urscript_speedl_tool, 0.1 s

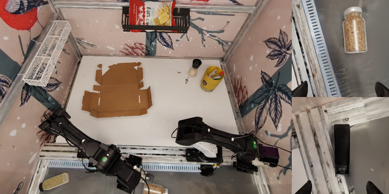R 504 844 106, 38 92 -12, -29 0 -96, 71. L -32 781 41, 42 90 -12, -30 1 -95, 91. Camera 929, 1 87 50, 100 -1 0

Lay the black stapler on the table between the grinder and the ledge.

speedl(in_tool([0.007, 0.001, 0.102, 0.04, 0.01, -0.06]), a=5) # right
rq_move(60) # right
speedl(in_tool([0.000, 0.000, 0.000, 0.00, 0.00, 0.00]), a=5) # left
rq_move(0) # left
